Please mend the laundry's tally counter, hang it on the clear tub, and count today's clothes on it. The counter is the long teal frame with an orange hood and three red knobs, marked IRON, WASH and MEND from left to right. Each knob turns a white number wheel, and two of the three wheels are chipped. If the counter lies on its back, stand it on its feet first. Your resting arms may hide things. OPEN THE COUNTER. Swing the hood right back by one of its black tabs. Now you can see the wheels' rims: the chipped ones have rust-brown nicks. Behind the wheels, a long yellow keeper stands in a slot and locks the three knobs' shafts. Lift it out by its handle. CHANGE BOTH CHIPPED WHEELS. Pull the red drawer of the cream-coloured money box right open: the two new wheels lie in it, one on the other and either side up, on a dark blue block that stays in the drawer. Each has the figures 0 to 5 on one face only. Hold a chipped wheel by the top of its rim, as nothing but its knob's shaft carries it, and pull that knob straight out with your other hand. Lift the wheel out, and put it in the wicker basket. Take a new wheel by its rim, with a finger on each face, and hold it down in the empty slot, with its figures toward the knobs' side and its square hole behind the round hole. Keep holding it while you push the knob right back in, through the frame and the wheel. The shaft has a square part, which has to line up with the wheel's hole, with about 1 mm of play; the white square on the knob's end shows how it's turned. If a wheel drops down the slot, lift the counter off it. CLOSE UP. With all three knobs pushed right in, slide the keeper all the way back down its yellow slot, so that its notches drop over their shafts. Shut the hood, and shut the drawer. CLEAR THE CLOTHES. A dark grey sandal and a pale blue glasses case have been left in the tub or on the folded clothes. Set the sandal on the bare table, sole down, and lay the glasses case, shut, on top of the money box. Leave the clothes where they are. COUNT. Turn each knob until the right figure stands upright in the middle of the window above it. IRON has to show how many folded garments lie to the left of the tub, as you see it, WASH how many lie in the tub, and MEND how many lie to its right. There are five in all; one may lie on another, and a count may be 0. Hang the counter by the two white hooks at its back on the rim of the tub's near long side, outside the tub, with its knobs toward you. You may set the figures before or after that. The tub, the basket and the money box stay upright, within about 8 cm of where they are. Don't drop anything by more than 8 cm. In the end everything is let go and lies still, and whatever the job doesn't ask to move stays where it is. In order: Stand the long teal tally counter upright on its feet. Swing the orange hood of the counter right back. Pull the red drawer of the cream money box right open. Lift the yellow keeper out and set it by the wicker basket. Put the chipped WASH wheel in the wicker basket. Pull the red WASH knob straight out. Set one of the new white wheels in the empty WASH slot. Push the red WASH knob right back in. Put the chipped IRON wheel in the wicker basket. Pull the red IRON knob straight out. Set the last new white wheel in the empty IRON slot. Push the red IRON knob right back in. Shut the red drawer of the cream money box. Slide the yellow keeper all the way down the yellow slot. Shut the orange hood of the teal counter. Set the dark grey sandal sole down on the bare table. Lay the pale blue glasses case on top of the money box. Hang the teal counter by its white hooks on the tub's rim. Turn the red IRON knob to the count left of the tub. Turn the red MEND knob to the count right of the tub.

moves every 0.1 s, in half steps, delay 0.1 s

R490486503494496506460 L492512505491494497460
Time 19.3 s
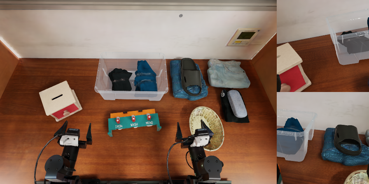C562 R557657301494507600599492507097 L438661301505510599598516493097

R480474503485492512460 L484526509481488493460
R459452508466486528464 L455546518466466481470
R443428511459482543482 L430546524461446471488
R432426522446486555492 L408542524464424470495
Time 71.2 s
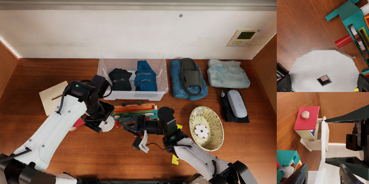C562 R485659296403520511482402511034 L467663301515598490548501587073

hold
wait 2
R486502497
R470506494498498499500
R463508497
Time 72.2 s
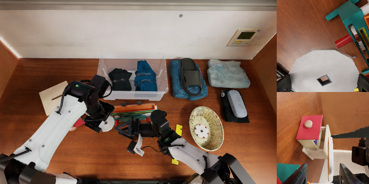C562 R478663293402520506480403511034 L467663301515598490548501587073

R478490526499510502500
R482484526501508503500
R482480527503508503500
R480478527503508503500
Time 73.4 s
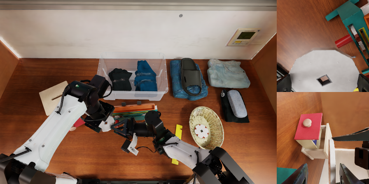C562 R474663295402520509481402512034 L467663301515598490548501587073

R498488512
R500494506
hold
hold
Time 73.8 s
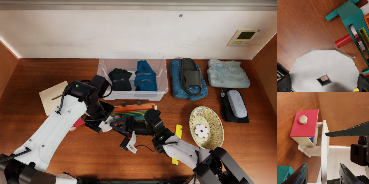C562 R473662296402519511482402512034 L467663301515598490548501587073

hold
hold
R500500500501500498466
R500500500501500498466
R500500500502500501488
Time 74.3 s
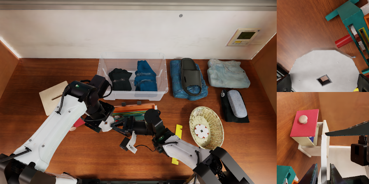C562 R473661297403519511482402512005 L467663301515598490548501587074

R501500498502500501495
R501500498500500500495
R501500498500500500495
L502500501501500498517
L504500501501500496517
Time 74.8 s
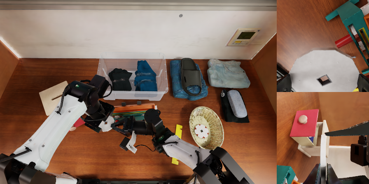C562 R473661297403519511482402512006 L467663301515598490548501587079

R502500501 L487488512506498502511
R502498501502500501495 L471474521507498509500
R523492502502502501495 L447462528512500519500
R544486503504504501495 L426460533515500529500
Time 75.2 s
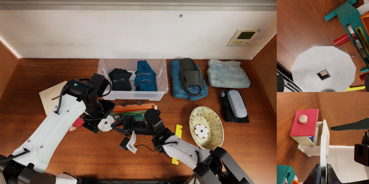C562 R473661297403519511482402512006 L465659302513599493548500588089

R578474496508502503495 L438488518525522526460
R604474484508496503495 L458514504530544522460
R588472498494496498495 L477536487538568518463
R562472512481494495495 L488542479543584516481
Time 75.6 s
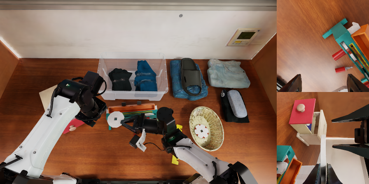C562 R488657299404521518482403514006 L459659305504600508561491579041

R513470545460504488495 L499548474544594518491
R482458574448514485495 L499554472547598523500
R468466588438526478495 L499560472549598530500
R472490590426538469495 L498562470549596535500
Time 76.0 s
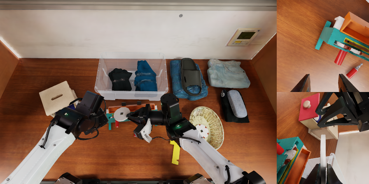C562 R489653309408537515473414544006 L461667302509593535590477537032

R477500577426544463495 L501566467551598542500
R483500570429548460495 L505572462554600545500
R496502554432552454495 L538578460553582542500
R504504542435554451495 L569582463551564535500
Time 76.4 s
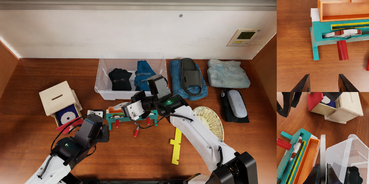C562 R487652318424564511470450581006 L467677298521579558598487482032

R521508518437556443495 L585582471546536525500
R535510502440556438495 L578580477543512517500
R538530495453548447495 L571570487542494509500
R534550495469538457495 L565560496544486501500
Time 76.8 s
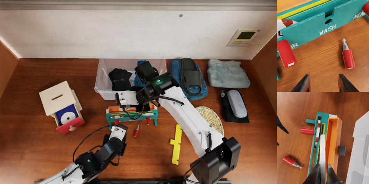C562 R492652317451587501483490598006 L490688294534562571590499457032

R522564497480526472495 L545534506541480493500
R510564502488516485495 L526514510536478489500
R504550499494508494495 L497502509524480494500
R503538492491504495495 L479506505512484502500
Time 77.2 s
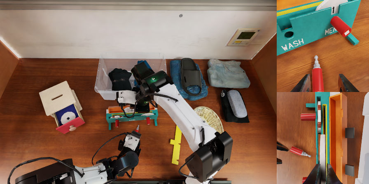C562 R495660317461592501493496600006 L501691295535543583592499461032

R500522494492502497495 L477502505505488504500
R498518493494500498495 L482500502504492501500
R498518493494500498495 L485502501502494501500
R498518493494500498495 L487502500
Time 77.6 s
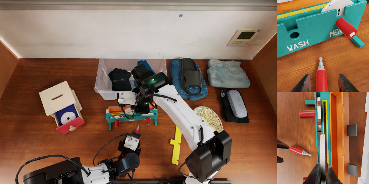C562 R495660317462592501494497600006 L500690295532542585594501465032

R496516492 L490504498
R496514494 L490504498
R497510497 L492504497
R498506499 L496502499
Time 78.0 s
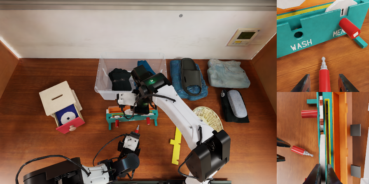C562 R495662316463593499494499600006 L498691295530541586594501466032

hold
hold
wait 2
R498502499497498503495 L500522500499498502500
R498504499496498505495 L500538500499498504500
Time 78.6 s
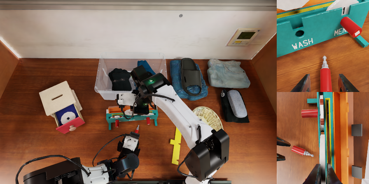C562 R495663316463593498494500600006 L499692295530541586594501467032

R498504499496496505495 L496552499497498509500
R500502500498496506495 L494536498497498508500
R500504500 L499526502499498502500
R501508498 L504522506503496499500
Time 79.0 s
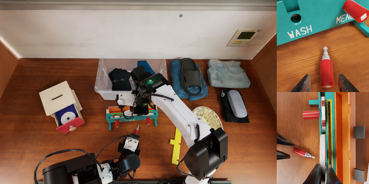C562 R494664316462592497493501600006 L498697295529542586594502467032

R501508498 L502526505
R503506499 L504520508500498500500
R502504501 L510510512502498494500
R502504501 L514510516
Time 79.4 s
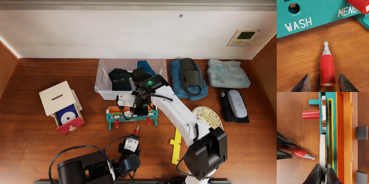C562 R494666316462592496493501600006 L498701296528541587595502468032

R503504499 L510510512
R502508501 L511504510
R503514503 L511498510
R504514501 L511498510
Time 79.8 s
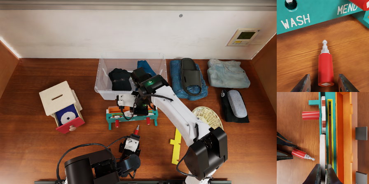C562 R494666316461592497493501600006 L499702296528542587595502468032

R504506499 L509498510
R504500499 L509498510
R504500499 L505498508
R504500499 L504500506
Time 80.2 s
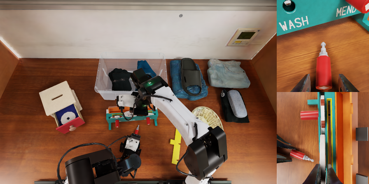C562 R494667316461592497493501600006 L499702297528541587595501469032

R504500499
R504500499
hold
hold
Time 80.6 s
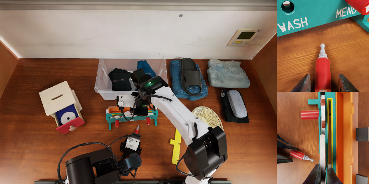C562 R494667316461592496492500600006 L500702297528541587595501469032

L502496501501502498475
R503498497 L504494501503502497475
R503508497 L504476499501500496490
R504516495498500499495 L501462496501498496492
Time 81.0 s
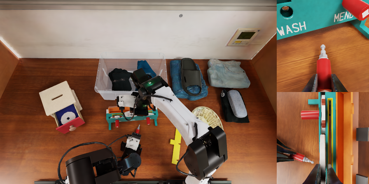C562 R494668316461592496492501600006 L500702297529541587595500468016

R501520496 L498444495499490485492
R501522496 L493438491499480474492
R501526496 L489444494499468468490
R501526496496502499495 L493444495499462461490
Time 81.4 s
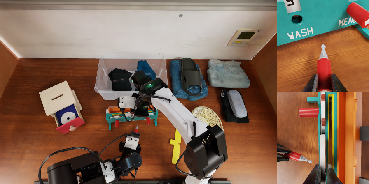C562 R494672316461592496492501600006 L498696296524543587597498474016

R501526496 L496448505502456458490
R501528496 L500448511505454457490
R501524496 L501458509507464464490
R501522496 L497462508507468469490
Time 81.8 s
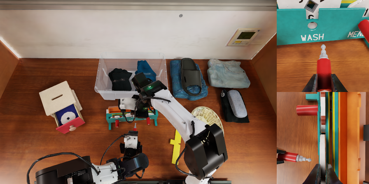C562 R494675316460592496492501600006 L498693298512542590599486493016

R501522496 L492470505506470477490
R501526496 L494470504506470477490
R501526498497502497495 L499470502508478477490
R498526499 L500474500509486482490
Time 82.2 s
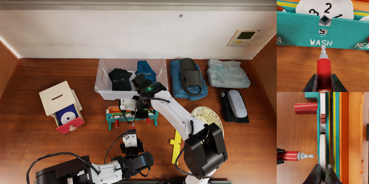C562 R495677316460592496492500600006 L497691299503542591598480506016

R500522500 L499480496507492488490
R500518500 L499482496505494493490
R500512500 L501482496505496493490
R500510500 L506480496506496494490
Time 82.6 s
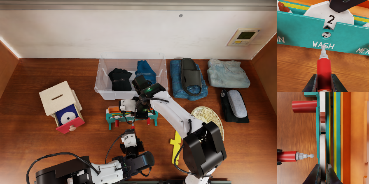C562 R495679316461592496492501600006 L496691299501541591597477509016

R500508500 L503482497506498494490
R500508500 L503486499504498495490
R500508500 L500492500
R500508500
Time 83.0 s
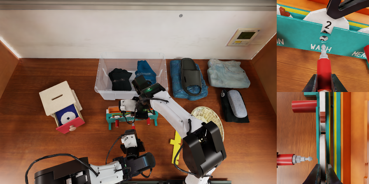C562 R494680316461592496492501600006 L497689299501539592596474510016

R500504500
hold
hold
hold
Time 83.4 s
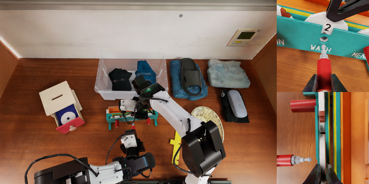C562 R494680316461592496493502600006 L497689299501539592596474510016

R502504501 L498500506
R504508501 L498500510
R502506501 L497500514499500504490
R503504499 L498502516498502506490
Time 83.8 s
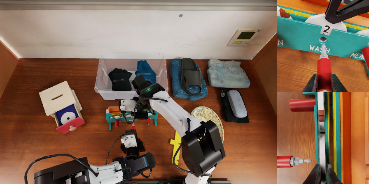C562 R495681316462592496493502600006 L497688299502538592596474509016

L498502516
L500504513
L499504508
L499504508
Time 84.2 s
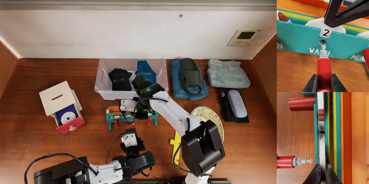C562 R495681316462592496493502600006 L497688300501538592596475509016

L499504508
L499504508
L498504506
L499504502
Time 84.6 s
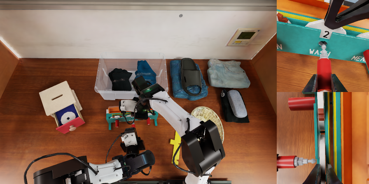C562 R495681316462592496493502600006 L497688301501539592597475509016

hold
hold
hold
L497502501501500503490
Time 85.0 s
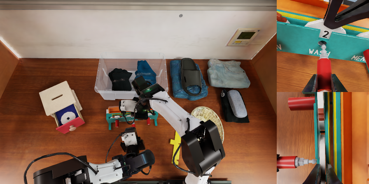C562 R495681316462592496493502600006 L497688301502539592597476509016

R498496499 L496502501500500506490
R498494499 L494504500500500506490
R498496499 L494504498
R498494499 L494504504
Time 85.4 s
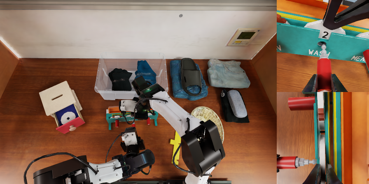C562 R495681316462592496493502600006 L497688301502539592597476508016

R500494500 L492504510
R500496500 L493504514
R498496499 L493508512
R498494499 L493508514
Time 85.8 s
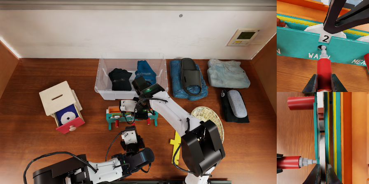C562 R495682317462592496494502600006 L497688303502540592597476508016

R496494499 L492508516
R496494499 L492504516
R496494501 L495502515
R496496499 L496504511
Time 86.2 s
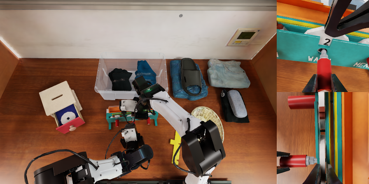C562 R495681317462592496494501600006 L497688305502540592597477508016

R496496499 L495504509
R496496499 L497504503
R496496499 L497504501
R496496499 L497504501
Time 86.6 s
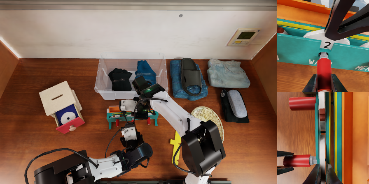C562 R495681317462592496494501600006 L496688306502540592597477508016

R496496499 L497504501
R496496499 L497504501
R496496499
R498496499
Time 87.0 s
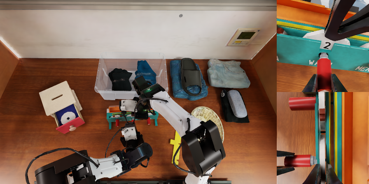C562 R495681317462592496494501600006 L496688306502539592597477508016

R498496499
R496496499
R498496499
R498496499
R498496499 L498502499500498494490
R498496499 L497502501501498485490
R498496499 L501500504501500492490
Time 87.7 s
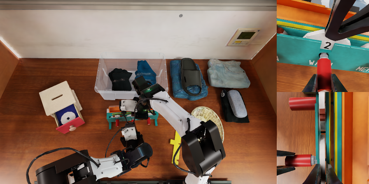C562 R495681316462592496494502600006 L497688307502538592597476508016

R498496499 L502498505499500502490
L497502503496500518490
L494502504494500528490
L496502505499500504490
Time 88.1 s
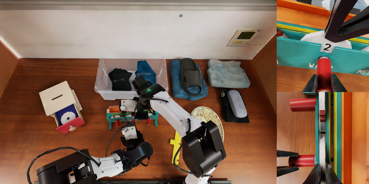C562 R495681316462592496493501600006 L496688307499539592598481509016

L498504506502502477490
L496504505501502492490
L496500505496500518490
L497502503495502507490
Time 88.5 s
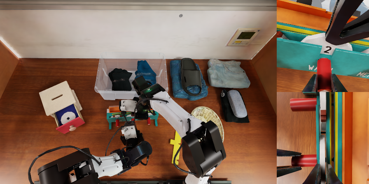C562 R495681316462592497493501600006 L496688308500539592597479509016

L496504505500502483490
L494506504498502487490
L498502506497502501490
L498502506496500505490
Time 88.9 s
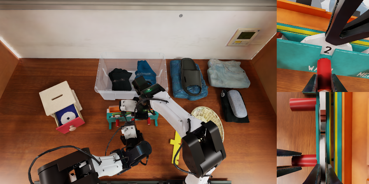C562 R495681316462592497493501600006 L496688308501538593597476508016

L498500506
L498500506
L498502506
L498502506
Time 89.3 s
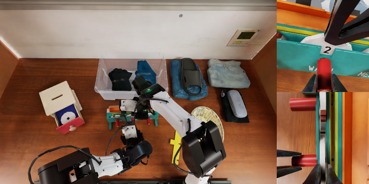C562 R495681316462592497493501600006 L496688308500538592597478509016

L498502506
L499502504
L498502506
L498502506
L498502506
L501500504
L499502504
L499502504
L498502506
R500502500 L498502506497500509490
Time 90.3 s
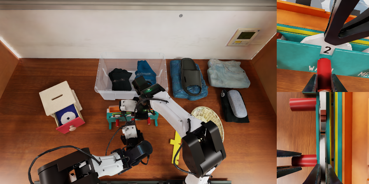C562 R495681317462592497493501600006 L496688308500538592597479509016

L495504507496500518490
R501502498 L495506509498500499490
R499502496 L495508509500500477490
R499502496 L497506509498500482490
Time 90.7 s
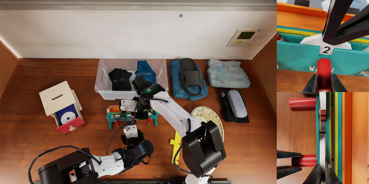C562 R495681317462593498494500600006 L497688309501538592597479508016

R498502493 L495504507496500499490
R496502492 L495502507
R497502490 L495502507
R497502490 L495502507
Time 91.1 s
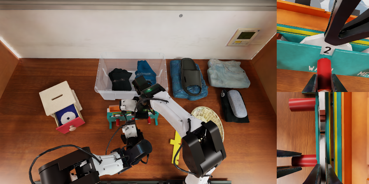C562 R495681317462593498494500600006 L497688309501538592597478508016

R497502490 L495502507
R497502490 L495502507
R497502490 L495502507
R498502493 L495502507
R498500493 L495502507
R498500493 L495502507
R498500493 L495502507
R498500493 L495502507
R498500493 L495502507
R498500493 L495502507
R498500499499498502523 L496502505
R499500504499498502523 L499502504
R501500509502500501515
R512504526508502495500
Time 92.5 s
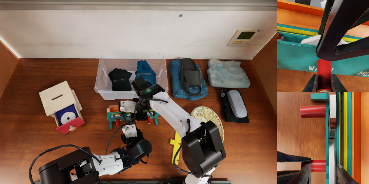C562 R494680314459591493492504600027 L496689309501539592597478508016

R511504527509502493500 L499500504498500499531
R511504527511502493500 L499500504498500499531
R512492532511502493500 L499500502498500499519
R514482537514502490500 L508500496
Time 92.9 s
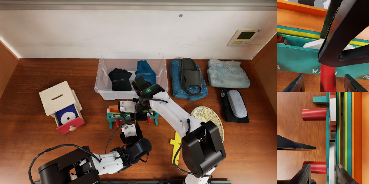C562 R493680314457590492492506600027 L495689310499539592597479510045

R514466537516502491500 L510498497
R513456541518502492500 L510496497
R498446542520500492500 L510496484501504496500
R483438541520498490500 L510496472
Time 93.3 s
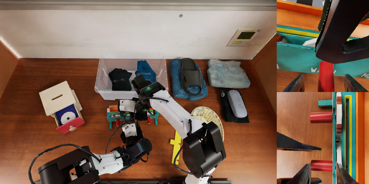C562 R491673311457589487490509599027 L496689310500540592598480509045

R460464541523500489492 L508496467
R446498544521504488492 L505492463
R443530539516508485500 L501486468505498493500
R453548549516512485500 L499476468505496491500
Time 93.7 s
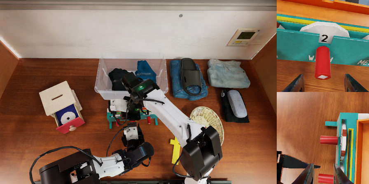C562 R481668308455588486486508599020 L498690305502541591598481507045

R460552558518516485500 L496470464505494491500
R485540565521516484500 L476466472506494494500
R504530565521514484500 L459462483508492496500
R514522569523512485500 L437468486508494507500
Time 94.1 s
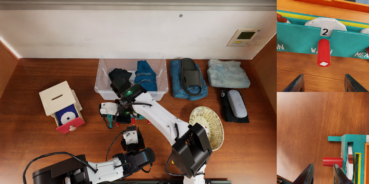C562 R474671306455588485488511599020 L496687301501541591598481508045

R515522571524510485500 L425482484505496517500
R515522571524510485500 L429488485503498520500
R515522571524510485500 L438490488503498520500
R521522559521508482500 L445492493504498518500
